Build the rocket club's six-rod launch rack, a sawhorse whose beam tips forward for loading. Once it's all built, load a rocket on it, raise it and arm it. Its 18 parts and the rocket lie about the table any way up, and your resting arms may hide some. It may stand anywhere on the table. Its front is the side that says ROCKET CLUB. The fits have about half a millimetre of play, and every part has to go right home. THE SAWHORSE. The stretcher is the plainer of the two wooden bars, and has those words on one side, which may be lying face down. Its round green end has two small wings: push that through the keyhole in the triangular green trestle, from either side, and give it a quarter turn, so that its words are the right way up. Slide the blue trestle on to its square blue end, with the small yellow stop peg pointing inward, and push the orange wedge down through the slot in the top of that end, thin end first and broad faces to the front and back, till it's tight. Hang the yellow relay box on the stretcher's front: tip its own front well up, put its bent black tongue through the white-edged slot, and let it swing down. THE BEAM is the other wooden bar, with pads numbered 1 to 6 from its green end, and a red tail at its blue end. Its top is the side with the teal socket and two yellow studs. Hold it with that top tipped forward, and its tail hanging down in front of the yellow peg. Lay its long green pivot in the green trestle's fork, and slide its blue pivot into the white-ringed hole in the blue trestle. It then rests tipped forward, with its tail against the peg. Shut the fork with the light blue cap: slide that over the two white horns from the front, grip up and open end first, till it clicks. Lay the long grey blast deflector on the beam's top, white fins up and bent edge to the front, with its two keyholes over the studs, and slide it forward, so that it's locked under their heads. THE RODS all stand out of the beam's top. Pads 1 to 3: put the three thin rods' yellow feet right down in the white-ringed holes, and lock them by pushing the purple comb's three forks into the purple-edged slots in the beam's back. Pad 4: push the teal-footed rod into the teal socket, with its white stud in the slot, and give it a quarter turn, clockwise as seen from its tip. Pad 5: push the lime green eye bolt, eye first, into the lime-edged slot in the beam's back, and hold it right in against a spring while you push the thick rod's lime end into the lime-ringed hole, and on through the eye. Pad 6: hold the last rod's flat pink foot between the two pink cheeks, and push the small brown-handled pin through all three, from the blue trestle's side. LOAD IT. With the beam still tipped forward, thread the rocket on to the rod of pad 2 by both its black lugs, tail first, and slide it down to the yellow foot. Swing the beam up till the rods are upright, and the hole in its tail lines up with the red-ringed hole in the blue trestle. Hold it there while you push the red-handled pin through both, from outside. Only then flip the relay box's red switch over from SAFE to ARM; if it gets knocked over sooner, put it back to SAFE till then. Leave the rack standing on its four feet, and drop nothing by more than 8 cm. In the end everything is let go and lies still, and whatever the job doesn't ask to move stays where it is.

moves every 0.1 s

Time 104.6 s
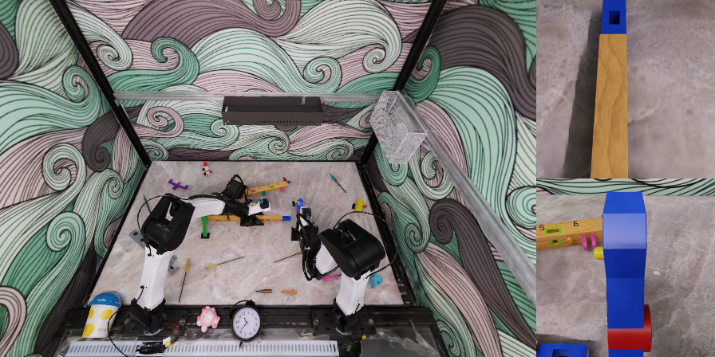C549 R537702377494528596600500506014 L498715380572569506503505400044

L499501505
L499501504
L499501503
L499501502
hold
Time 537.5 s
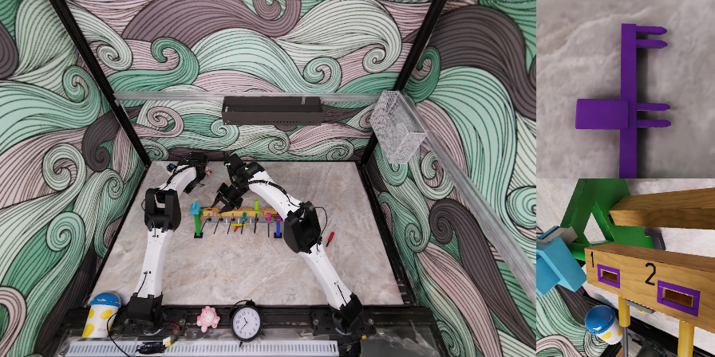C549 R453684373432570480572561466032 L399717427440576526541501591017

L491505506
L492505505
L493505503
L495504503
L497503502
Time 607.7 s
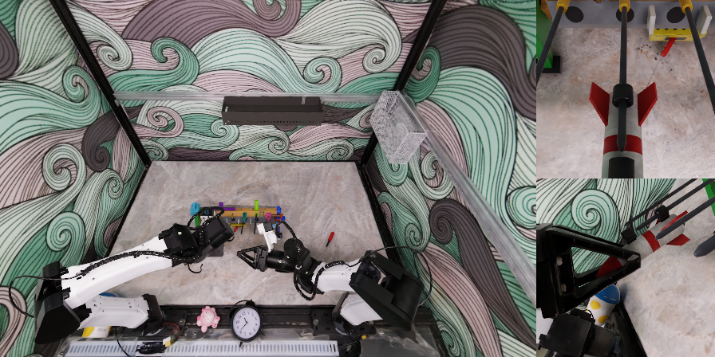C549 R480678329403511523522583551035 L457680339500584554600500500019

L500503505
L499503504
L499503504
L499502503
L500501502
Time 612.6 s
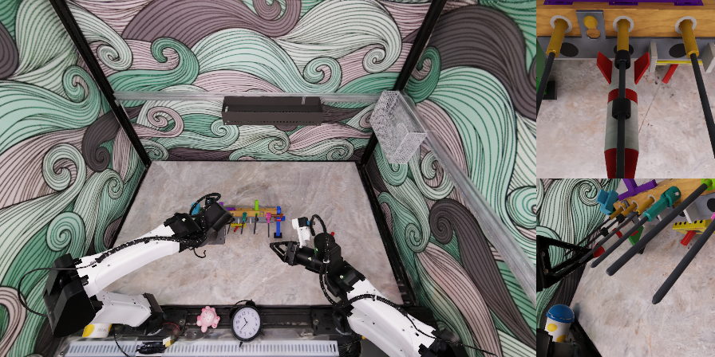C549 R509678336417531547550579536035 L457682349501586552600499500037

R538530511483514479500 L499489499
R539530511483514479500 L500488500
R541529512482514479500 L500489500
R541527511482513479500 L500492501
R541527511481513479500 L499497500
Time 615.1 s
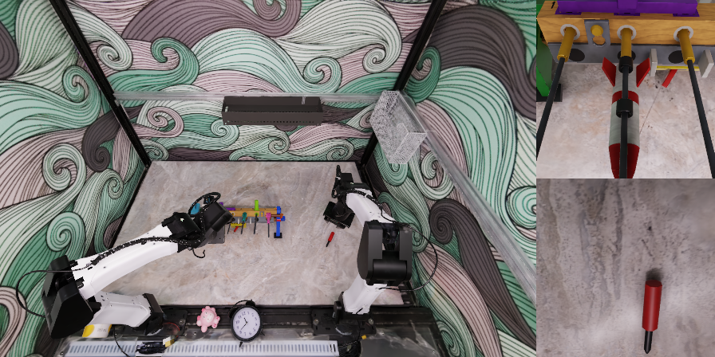C549 R567698367497599513587509452035 L457679349500584554600500501037

R511508488487501497500
R508507488489501498500
R505505486490500498500
R503504485491500499500
R502504486492500499500
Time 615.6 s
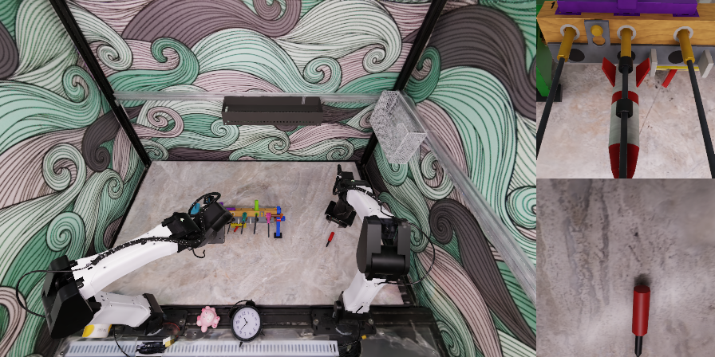C549 R569699367499600509587505451035 L457679349500584554600500501037

R502504487492500499500
R502505487492500499500
R501504488493500499500
R501503491495500500500
R501501495
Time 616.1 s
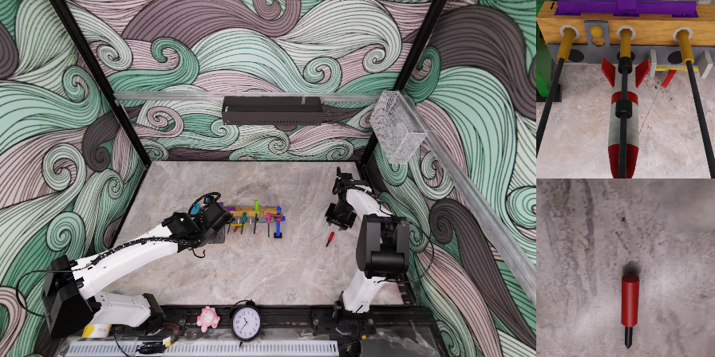C549 R570700364500600502587501450035 L457679349500584554600500501037

R500500498
hold
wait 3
R498514499501501500500
R497525496500502500500
R497527494
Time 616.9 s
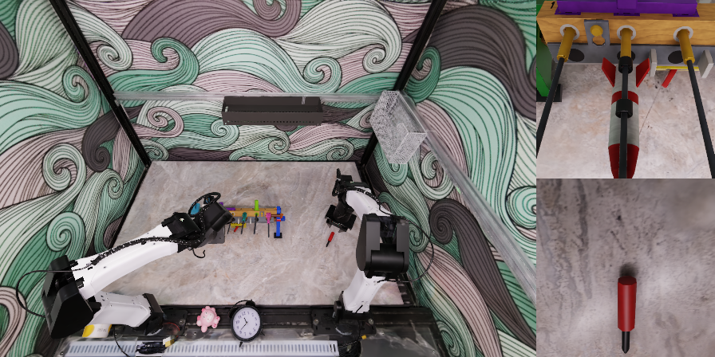C549 R570703363500600501587501450035 L457679349500584554600500501037

R499528496
R499525501
R499524502
R499518500
R499516500
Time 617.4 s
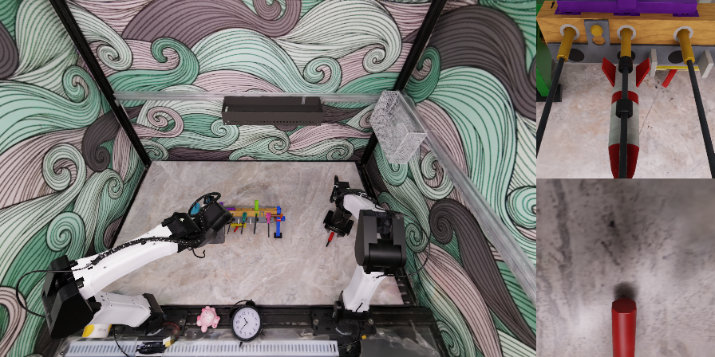C549 R570711363500600501586501450035 L457679349500584554600500501037

R499514500
R499516498
R499516497
R499515497
R499514497
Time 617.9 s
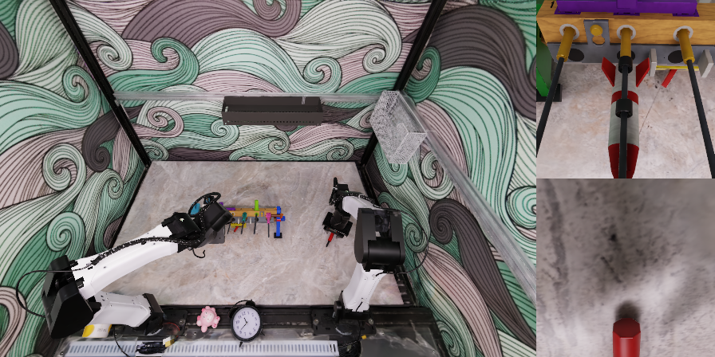C549 R570714363500600501586501450035 L457679349500584554600500501037

R499513497
R499511496
R499508496
R499506496
R499506496
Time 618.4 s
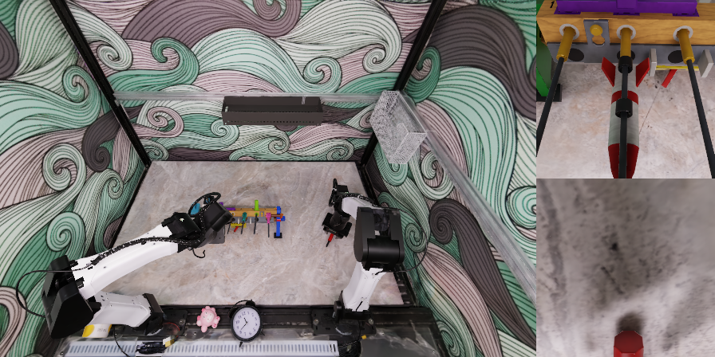C549 R570716364500600502586501450035 L457679349500584554600500501037

R499506495
R499506495
R499505495
R499503498
hold
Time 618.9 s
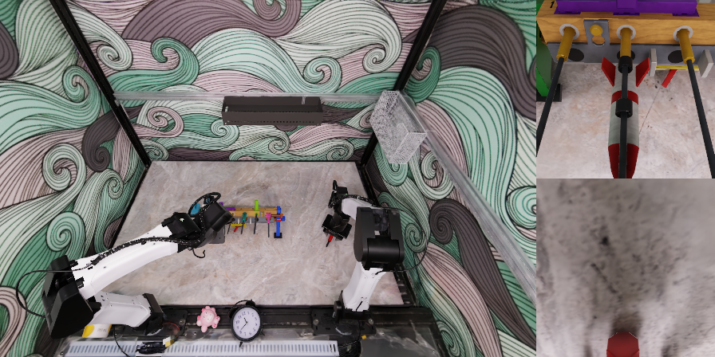C549 R570718363500600501586501449035 L457679349500584554600500501037

hold
hold
R499500499500500500464
R499500499500500500464
R499500499500500500485
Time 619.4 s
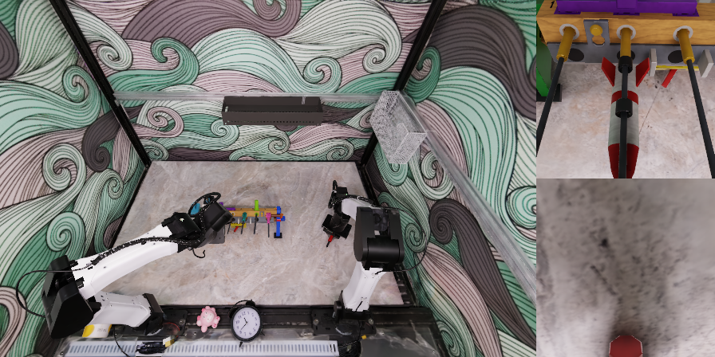C549 R570718363500600501585501448013 L457679349500584554600500501037

R499499500500500500487
R499500500500500500487
R499499500500500500487
R499500500
R499499500
R499499500
hold
R499484500
R499469500
R499468505501506500490
R499469511503513500490
R499479512503519500490
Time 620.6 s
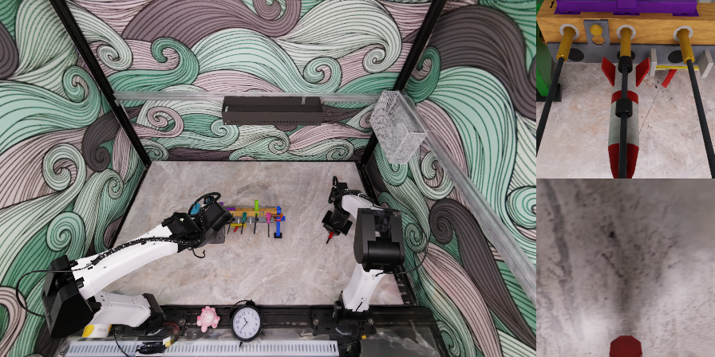C549 R569712364500600501582500443013 L457679349500584554600500501037

R499487512501523500490
R499491514501526500490
R499494516501527500490
R499497515500527500490
R499498515500528500490
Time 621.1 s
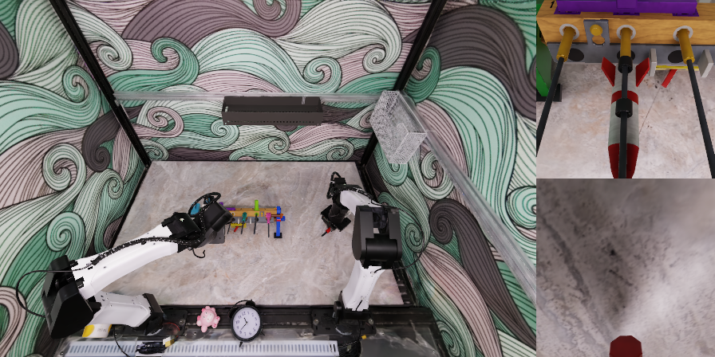C549 R568711368501600502562501421013 L457679349500584554600500501037

R499497516500528500490
R500497516500528500490
R500497515500528500490
R500497514500528500490
R499497514500528500490
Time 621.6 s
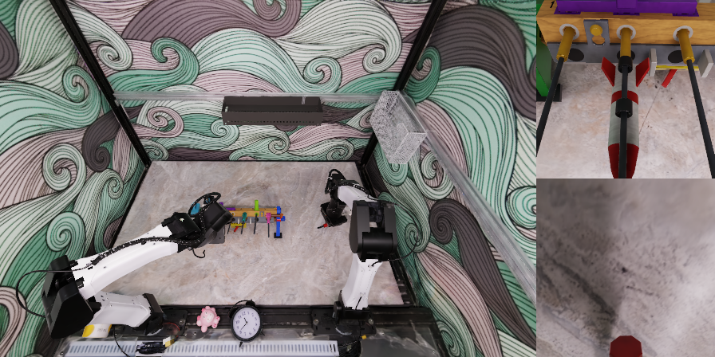C549 R567711373501600502533501405013 L457679349500584554600500501037

R499497515500528500490
R500498515500528500490
R500498514500528500490
R500498513499528500490
R499498513499528500490
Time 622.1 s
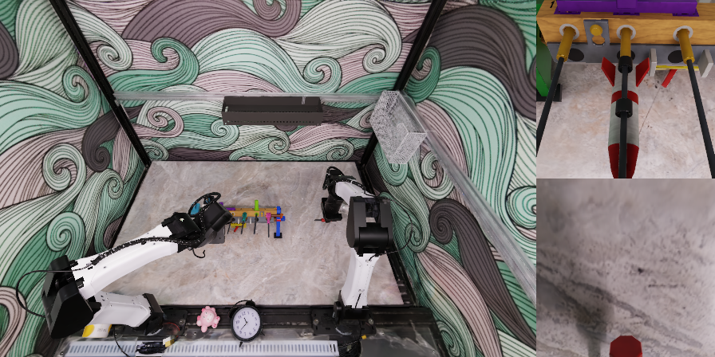C549 R566712378501600502500502400013 L457679349500584554600500501037

R499499513499527500490
R499500511499526500490
R501504507499518500490
R501506504499511500490
R502507502499506500490
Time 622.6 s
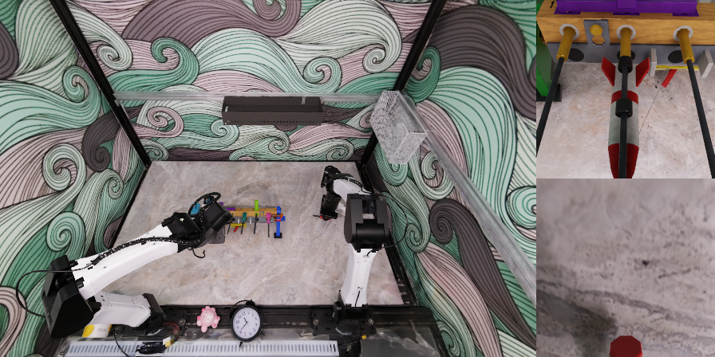C549 R565713381501600501478501403013 L457679349500584554600500501037

R502505503500503499490
R502506502
R502508502
R502510500
R502512499
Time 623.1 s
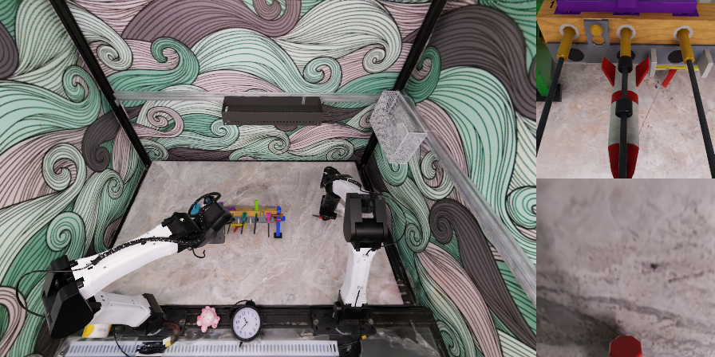C549 R565716382501600502475502403013 L457679349500584554600500501037

R502509499
R503505499
R503503499
R503502499
R503502498
R503502498
R503502498
R503502498
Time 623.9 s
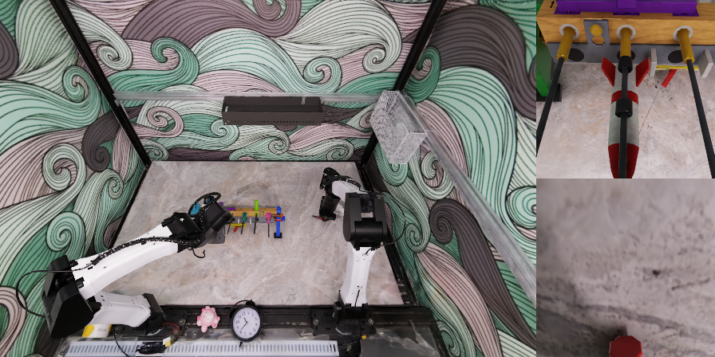C549 R565717382501600502475502403013 L457679349500584554600500501037

R503502498
R502501499
hold
hold
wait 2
R500499499500500501525
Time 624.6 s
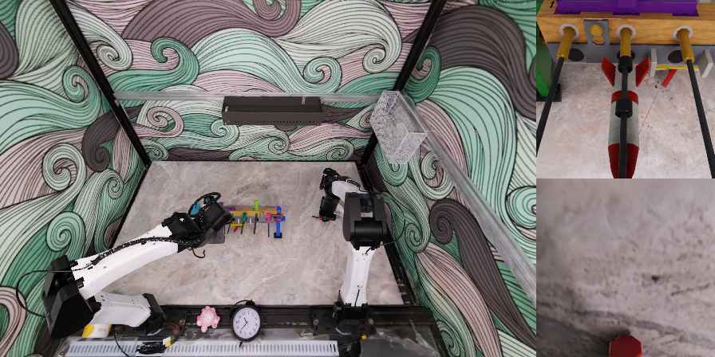C549 R565717382502600501475501403015 L457679349500584554600500501037

R500499499500500501525
R500499499500500500520
hold
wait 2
R500485500
R499469500
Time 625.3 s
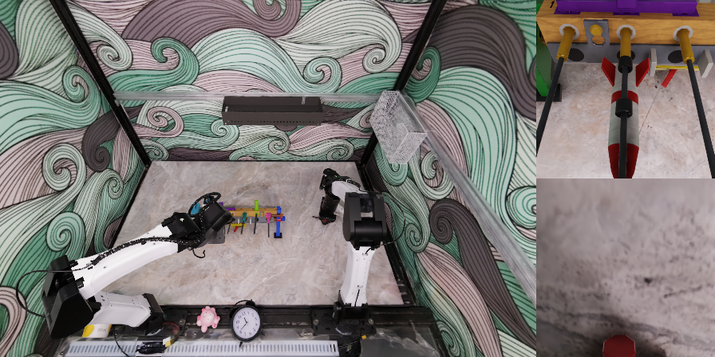C549 R565717381502600499475499403036 L457679349500584554600500501037

R501462502501497501500
R502457506503494502500
R503465505503486504500
R502474503502480506500
R501482502502476508500
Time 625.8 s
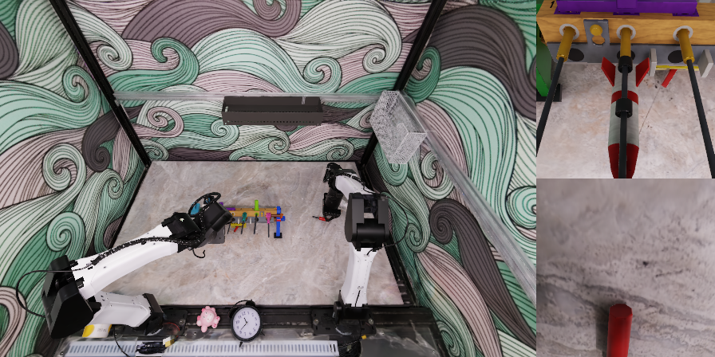C549 R567709381500600497487497401036 L457679349500584554600500501037

R500485503503474509500
R499487504504472510500
R498488506505472510500
R498489507506471510500
R497490507506471510500
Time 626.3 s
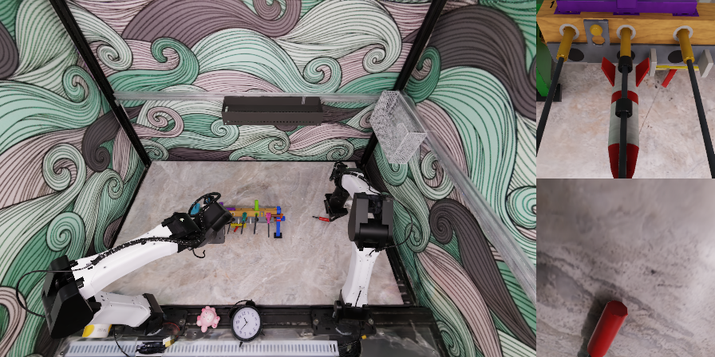C549 R569708380491599495518497402036 L457679349500584554600500501037

R497491507507471510500
R498493507507472510500
R498494506507472510500
R498494507508472510500
R498495507508472510500
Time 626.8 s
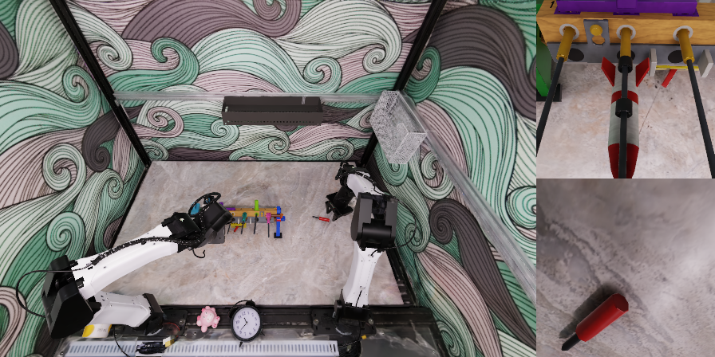C549 R570707380484599496545504411036 L457679349500584554600500501037

R498496507508472511500
R498497507509472511500
R498496507510472511500
R497496507511472511500
R497495507512472511500
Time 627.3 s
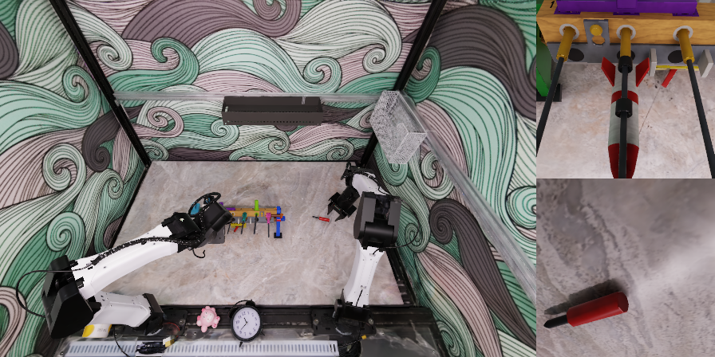C549 R571707380474596495572516432036 L457679349500584554600500501037

R497495508512473511500
R497495508513473511500
R497495508514474511500
R497495508514474511500
R497495508515474511500
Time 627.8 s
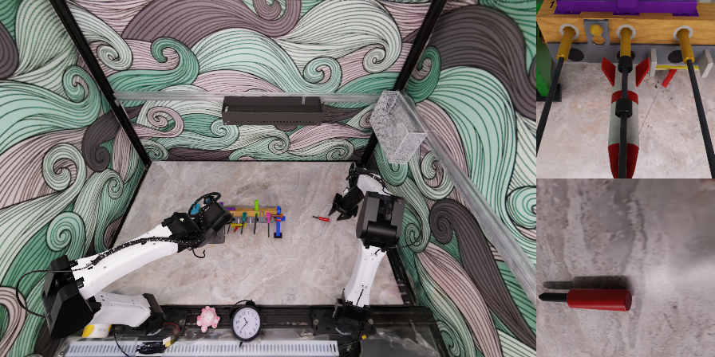C549 R573707380466594497586530459036 L457679349500584554600500501037

R497496507515474511500
R497495508516474511500
R497495508517475511500
R496495508518475512500
R496494508518475512500
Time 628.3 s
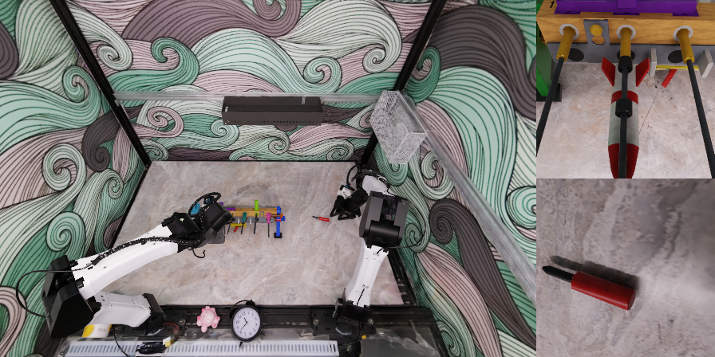C549 R574707380458591499590542490036 L457679349500584554600500501037

R496495507519475511500
R496495506519476511500
R496495507520476511500
R495495506520477511500
R495496505520477511500
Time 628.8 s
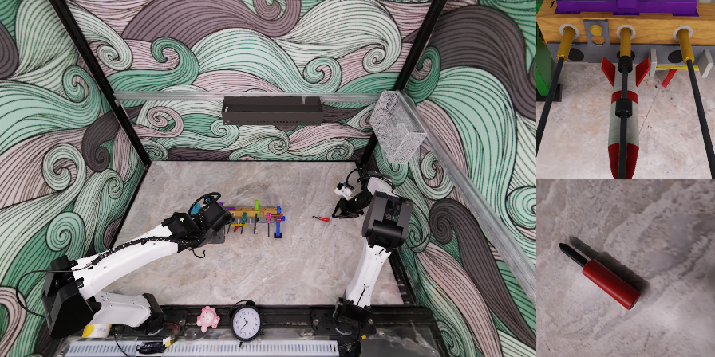C549 R575707381451587502585548521036 L457679349500584554600500501037

R494497505520478511500
R494497504520478511500
R494498503521478510500
R495497503522479510500
R495497504522479510500
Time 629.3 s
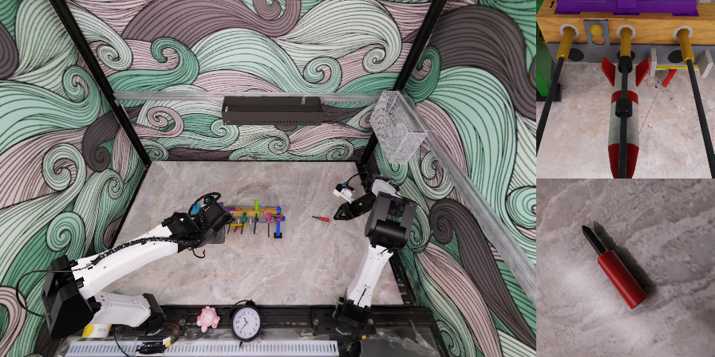C549 R576707380443582506571546554036 L457679349500584554600500501037

R496495506524480510500
R496495506524480509500
R495496506525481509500
R495496506525481509500
R496496506526482508500
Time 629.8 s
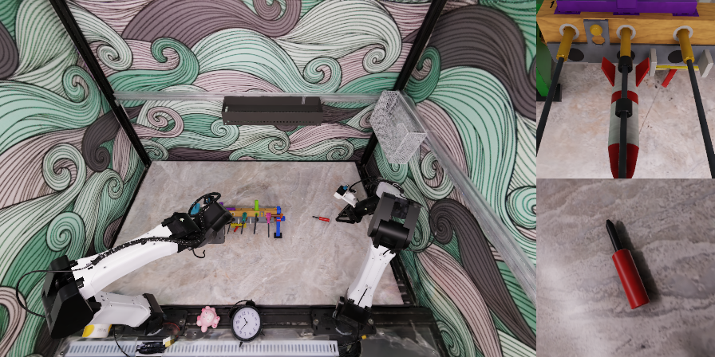C549 R577706380437577509555535576036 L457679349500584554600500501037

R496495507526482508500
R496495506527483508500
R496495507527483507500
R496495506527484507500
R497495507528484506500
